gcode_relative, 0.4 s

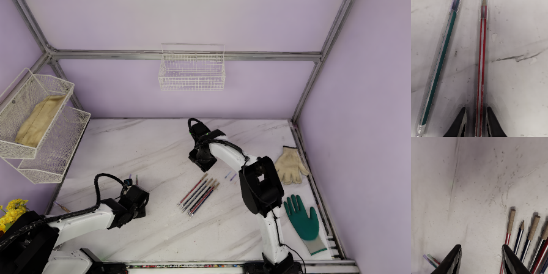R 401 -46 81, 20 20 -96, -61 -74 -28, 46. L 236 214 14, 46 12 -88, 19 -98 -3, 19. Camera -117 -57 906, 63 -2 -78, -1 -100 1

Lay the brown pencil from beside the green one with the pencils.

T2 G91 G1 X-0.8 Y-0.1 Z-1.5 A0.1 B0.4 C0.1 S1.1
